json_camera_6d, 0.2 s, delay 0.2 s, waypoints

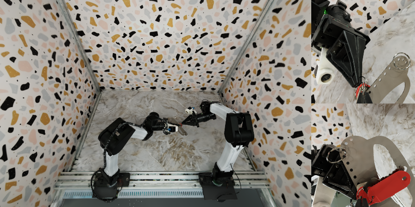R 184 128 846, -94 32 15, 34 72 61, 2. L 141 141 833, 97 0 23, 0 100 1, 2. Camera 874, 3 -64 -76
{"right": {"position": [0.184, 0.128, 0.846], "rotation": [-0.083, -0.621, 0.780, 0.344, 0.717, 0.607], "gripper": 0.002}, "left": {"position": [0.141, 0.141, 0.833], "rotation": [0.231, 0.009, -0.973, -0.004, 1.000, 0.008], "gripper": 0.002}}

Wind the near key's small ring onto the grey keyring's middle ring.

{"right": {"position": [0.184, 0.129, 0.848], "rotation": [-0.088, -0.609, 0.789, 0.351, 0.722, 0.596], "gripper": 0.000}, "left": {"position": [0.141, 0.142, 0.837], "rotation": [0.252, 0.003, -0.968, 0.002, 1.000, 0.004], "gripper": 0.000}}
